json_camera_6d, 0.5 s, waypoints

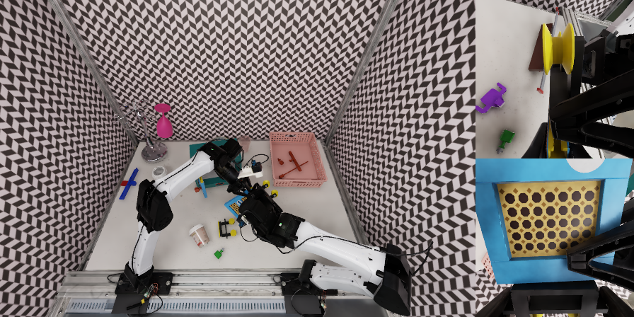R 97 132 748, 7 -42 90, -63 -72 -28, 82. L 51 137 769, 69 69 22, -17 45 -88, 14. Camera 878, -1 -64 -77
{"right": {"position": [0.097, 0.132, 0.748], "rotation": [-0.770, 0.554, 0.318, -0.634, -0.719, -0.283], "gripper": 0.082}, "left": {"position": [0.051, 0.137, 0.769], "rotation": [0.700, -0.572, -0.428, -0.170, 0.449, -0.877], "gripper": 0.014}}

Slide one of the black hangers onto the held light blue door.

{"right": {"position": [0.098, 0.133, 0.748], "rotation": [-0.763, 0.562, 0.318, -0.642, -0.716, -0.274], "gripper": 0.041}, "left": {"position": [0.054, 0.143, 0.771], "rotation": [0.703, -0.582, -0.408, -0.171, 0.419, -0.892], "gripper": 0.000}}
